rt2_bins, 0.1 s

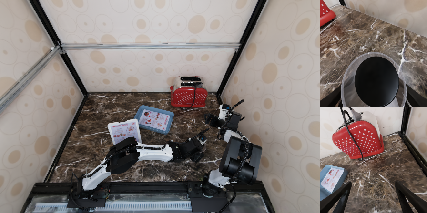R 383 -395 137, 85 16 -50, -3 -94 -35, 93. L 207 -281 67, 45 -62 -64, -82 -57 -2, 78. Camera -147 -51 861, 65 -1 -76, -1 -100 1

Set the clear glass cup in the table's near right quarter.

0 128 128 128 128 128 128 0 128 128 128 128 128 128 153
